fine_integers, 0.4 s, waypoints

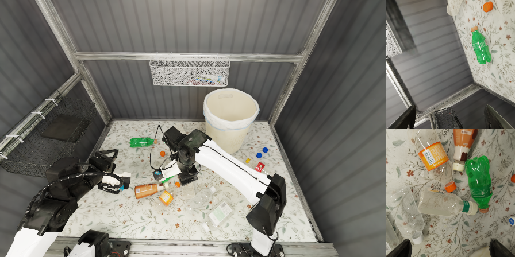R 245 0 207, 11 22 -97, 88 43 20, 73. L 262 258 280, 89 -19 -42, -33 36 -87, 66. Camera -62 -59 809, 68 2 -74, 2 -100 -1
24524,14,20706,-16213,-26385,-3813,7307,26186,25820,28036,-10897,18354,-9311,6594

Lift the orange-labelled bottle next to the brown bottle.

20037,6759,12292,-9200,-28315,-2477,7382,26189,25819,28032,-10913,18357,-9291,6594
